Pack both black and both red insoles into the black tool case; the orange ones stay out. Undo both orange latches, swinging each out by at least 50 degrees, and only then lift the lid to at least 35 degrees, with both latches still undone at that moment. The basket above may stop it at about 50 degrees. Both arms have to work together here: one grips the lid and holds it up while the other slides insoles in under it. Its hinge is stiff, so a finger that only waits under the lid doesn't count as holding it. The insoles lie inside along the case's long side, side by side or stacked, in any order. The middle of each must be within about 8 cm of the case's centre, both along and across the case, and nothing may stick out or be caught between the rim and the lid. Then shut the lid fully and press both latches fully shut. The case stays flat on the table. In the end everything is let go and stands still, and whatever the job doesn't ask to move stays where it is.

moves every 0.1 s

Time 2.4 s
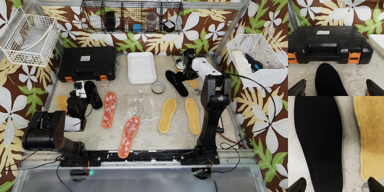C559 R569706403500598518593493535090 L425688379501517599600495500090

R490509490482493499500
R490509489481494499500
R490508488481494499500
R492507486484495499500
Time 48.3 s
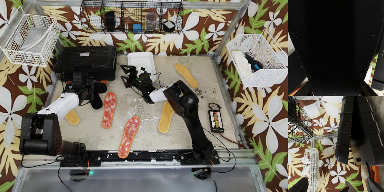C559 R472683405425499567490599490084 L428694382498574567502433574067

R484515512496504499500 L489489514513499498500
R482514514497503499500 L487490513512498498500
R481515509496502498500 L487492511511498498500
R484515505496501498500 L491492510510499499500
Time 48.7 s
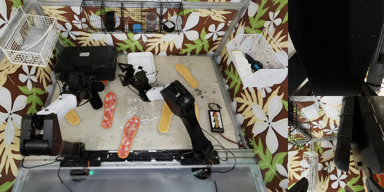C559 R467684409427499568489599490084 L424693384497570571499429570067

R487515505496501498500 L493492509510500499500
R490515506497501499500 L495492508509500500500
R490515507497501499500 L495492508508500500500
R490515507497500499500 L495492508508500500500
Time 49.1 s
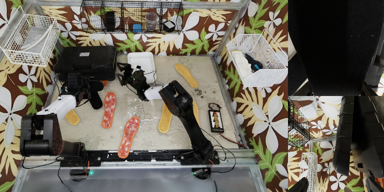C559 R465684411427500568490599490084 L423693384497568573498427568067

R489514507497500499500 L495492508508500500500
R490513505497500499500 L495493507508500500500
R492513503497500499500 L497494506507500500500
R494514501497500498500 L498494506506500500500
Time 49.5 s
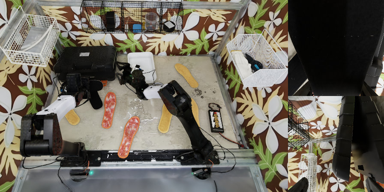C559 R464684412427500569490599490084 L422693385497567574498426567067

R494513500497500499500 L498493506506500500500
R495513500497500499500 L498493506506500500500
R495512500497500499500 L498494505506500500500
R496511500497500499500 L499495505505500500500
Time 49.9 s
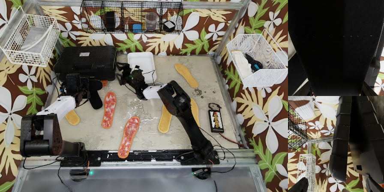C559 R463687413427501568490599488084 L421692385497565576498424565067

R497508499 L500495504503500500500
R499503500 L500496503
L500498502
R500498501
